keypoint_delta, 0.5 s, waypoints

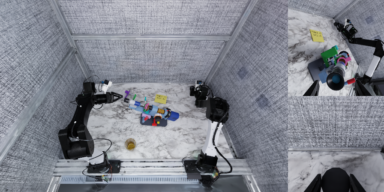R 452 804 754, 0 26 97, 100 0 0, 41. L -160 608 487, 87 31 37, 47 -76 -46, 53. Camera 878, 0 78 63, 100 0 0

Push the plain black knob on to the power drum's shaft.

R445438463437561438405585460 L566422468478589496444524537
